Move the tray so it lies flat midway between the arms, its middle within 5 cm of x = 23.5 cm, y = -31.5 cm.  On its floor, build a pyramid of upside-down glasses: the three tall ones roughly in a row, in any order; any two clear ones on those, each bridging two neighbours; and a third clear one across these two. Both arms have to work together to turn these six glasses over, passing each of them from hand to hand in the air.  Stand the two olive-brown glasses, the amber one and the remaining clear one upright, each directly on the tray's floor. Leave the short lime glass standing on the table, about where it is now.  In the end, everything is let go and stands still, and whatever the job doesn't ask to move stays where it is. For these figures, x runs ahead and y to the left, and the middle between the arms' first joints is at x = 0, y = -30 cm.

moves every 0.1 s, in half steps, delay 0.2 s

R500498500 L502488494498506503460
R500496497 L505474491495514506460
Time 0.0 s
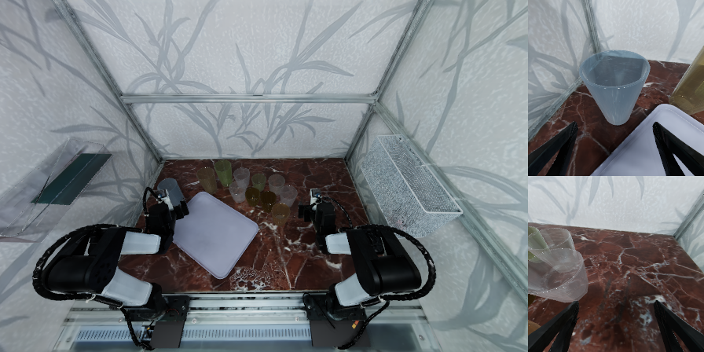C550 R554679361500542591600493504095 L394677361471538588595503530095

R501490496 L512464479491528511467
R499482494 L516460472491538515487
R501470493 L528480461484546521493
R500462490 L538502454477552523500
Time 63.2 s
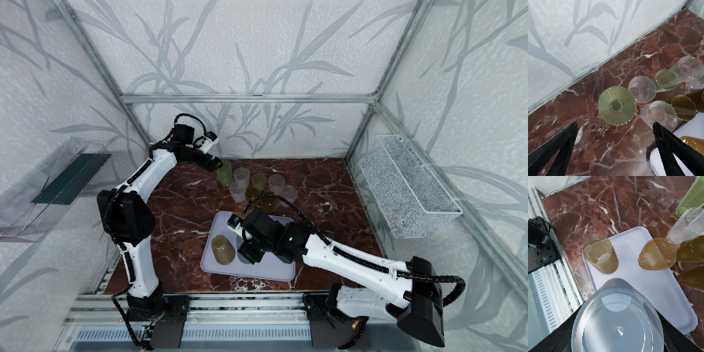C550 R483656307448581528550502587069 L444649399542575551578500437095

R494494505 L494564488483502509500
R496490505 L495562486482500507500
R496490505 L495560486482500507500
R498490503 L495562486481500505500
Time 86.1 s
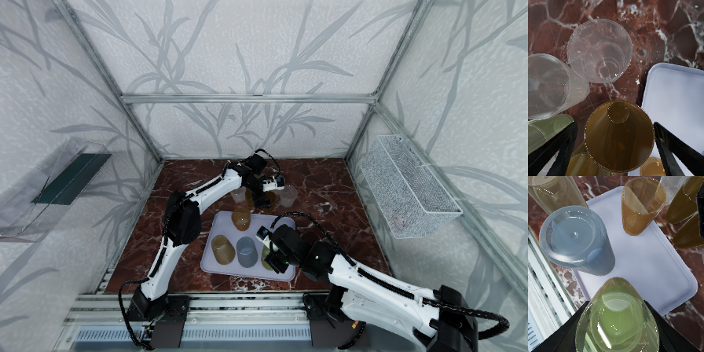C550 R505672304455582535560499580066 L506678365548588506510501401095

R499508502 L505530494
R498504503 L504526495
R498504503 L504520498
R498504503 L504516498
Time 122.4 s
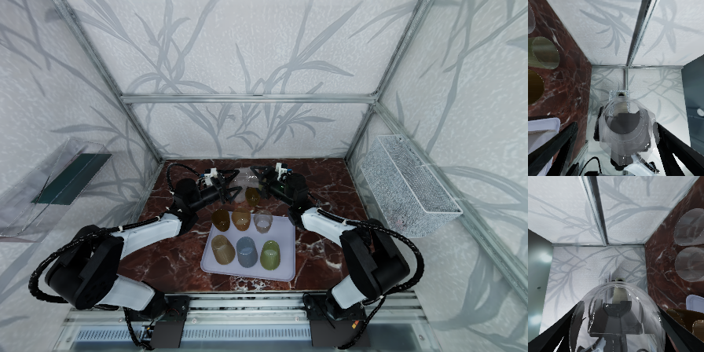C550 R488633363420502559501600499081 L477636360581502558500400503095

L516480512505498496500
L514480511505498496500
L510478510505500496500
L507478508
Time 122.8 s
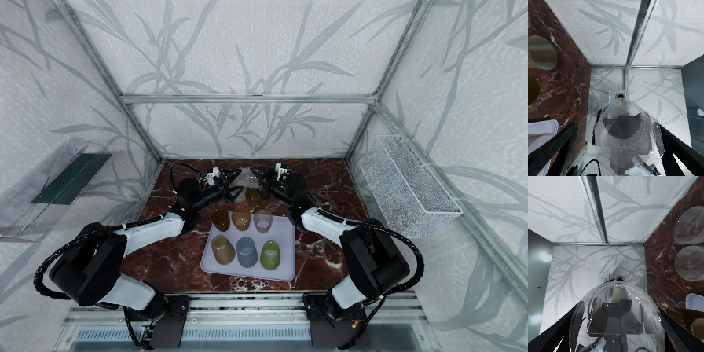C550 R487633363419502559501600499081 L479636361581501559500400503095

L504480508
L504480508
L504478508
L504480505
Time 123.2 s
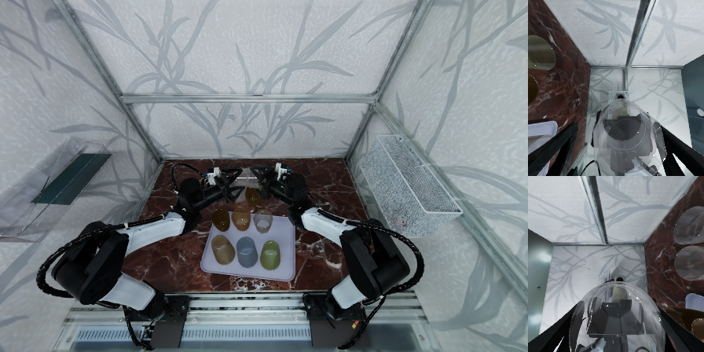C550 R487633363419502559501600498081 L480635361581501559500400502095

L502484501
L500494500
hold
hold
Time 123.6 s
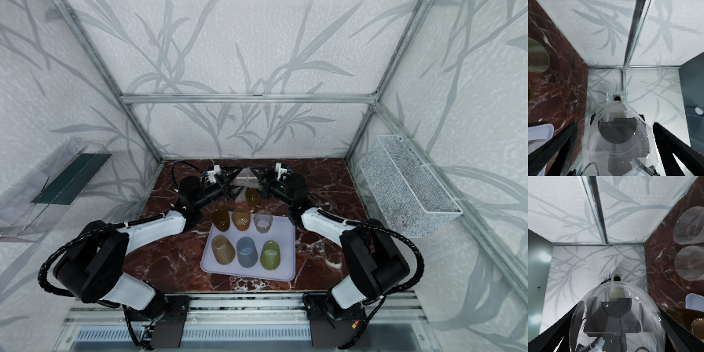C550 R487633363419502559501600498081 L480633362581499559499400500095

L498498499500500500462
L498498499500500500462
L498498499500498500480
L498502499499500502486
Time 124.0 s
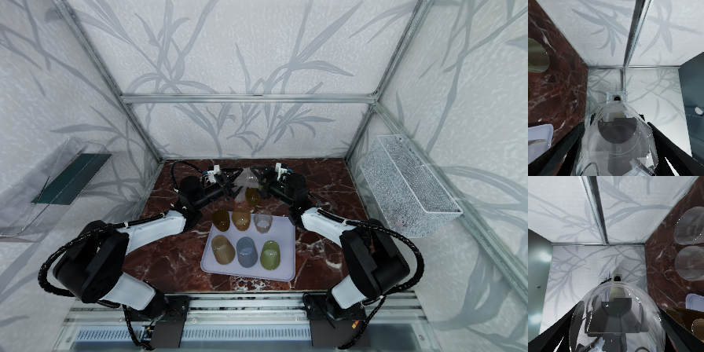C550 R487633363419502559502600499081 L480633362581499559498400500071

L498502499499500502486
L500502497499500502486
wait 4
R500498500500500500514
R500498500500500500514
R500500500500500500511
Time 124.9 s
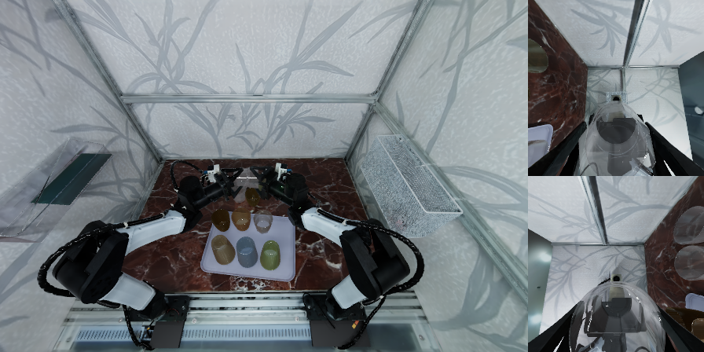C550 R487633363419502559501600498083 L480633362581499559499400500071

L500496500
L500496500
L500496500
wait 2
L484496498
L468496498
R518504493 L461500485510506513490
R535504487 L458502473516514525490
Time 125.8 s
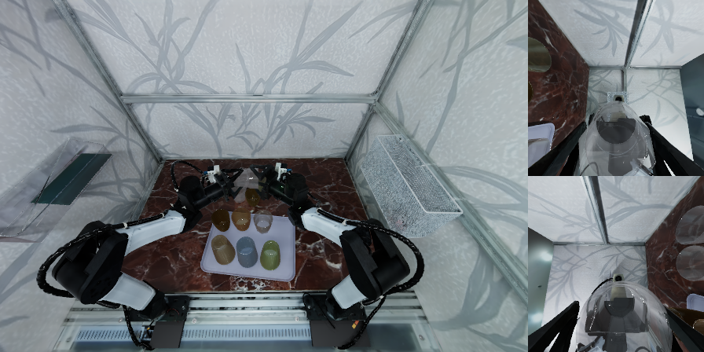C550 R487632362419501559501600499094 L479633362581500559499400501071

R549524485500498490500 L466510459520518536490
R558550487499494482500 L475524450520522543490
R535570491500486467500 L484536445519524547490
R509586492497480455500 L487538442519526550490
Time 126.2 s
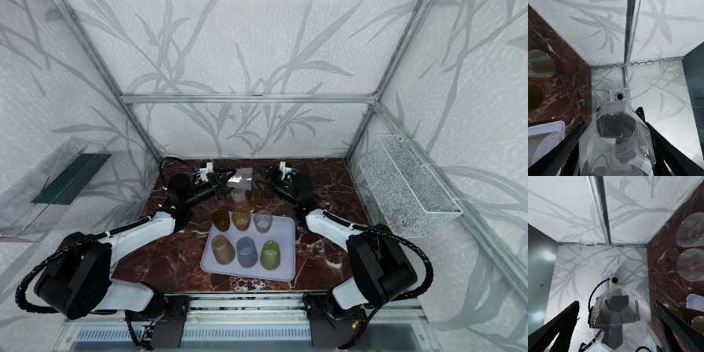C550 R494629362420499560501600503094 L473630358584505554512401490071

R492588491496476446500 L487534442519526550490
R487580497496474444500 L488528443521526549490
R490576503497476442500 L489518446523526546490
R492590501494476440500 L490512447526526545490
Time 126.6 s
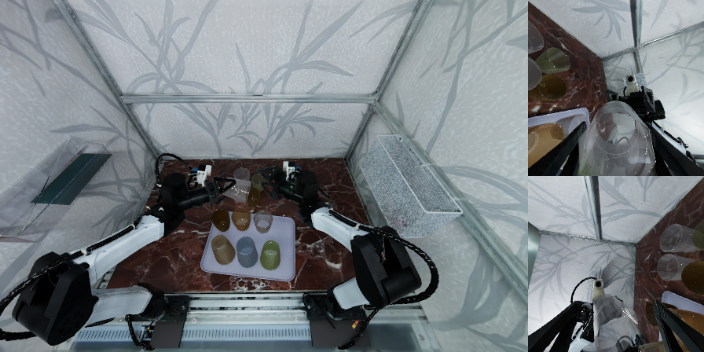C550 R495634362417513554521597509094 L471635348587521545533408479071

R493608499489476439500 L492510445526526545490
R494618495486476436500 L494510445525526547490
R493616492486476436500 L496510444523526546490
R496610492488478437500 L494512445522524547490
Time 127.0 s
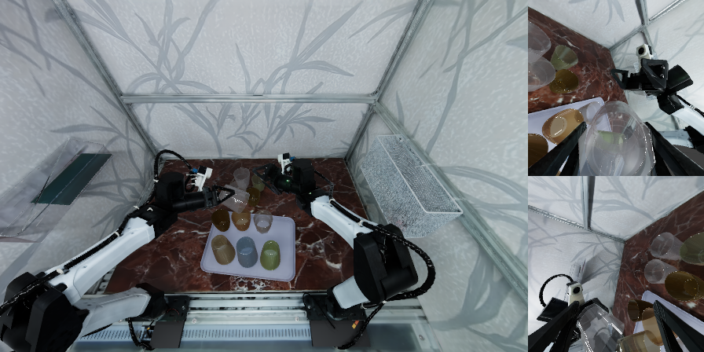C550 R494637364417527549540590518094 L470635342586533540547419465071

R496606489489478439500 L493514447522522547490
R497606488488478437500 L495514448523522548490
R500606487489478436500 L495512448523522548490
R503604487489478436500 L495510451523520548490
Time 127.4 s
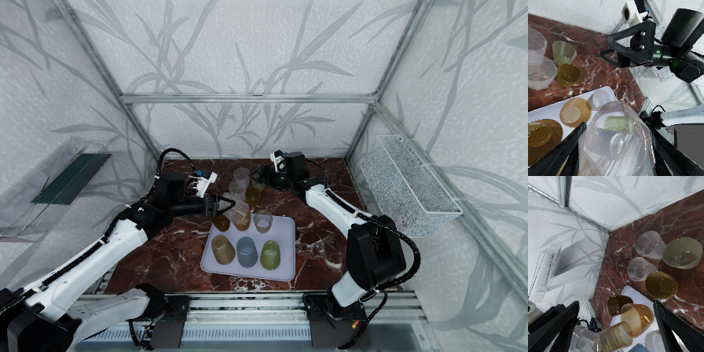C550 R492644367424549542562574526094 L470635331581549532558438447071

R505604486489480436500 L494508452523518548490
R507604485487480435500 L494508455523518548490
R509602485487480435500 L493506457523518548490
R511600483487480435500 L493506460523516548490
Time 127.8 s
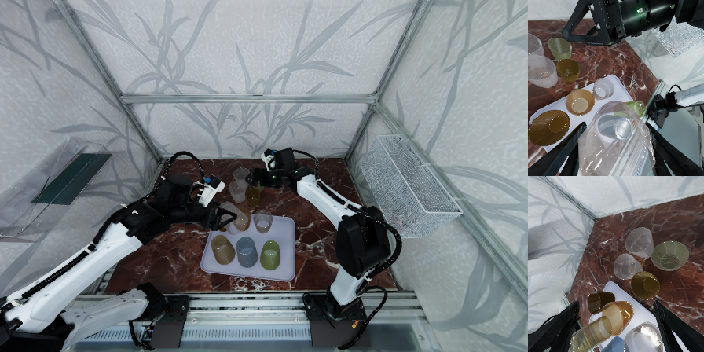C550 R490650369435565539576555535094 L472635322572563529562460433071

R513600483487480435500 L492508461523514548490
R516600482489480433500 L494510462523514548490
R517594481486482439500 L491524473519510540490
R523588477484486445500 L489534484514504534490
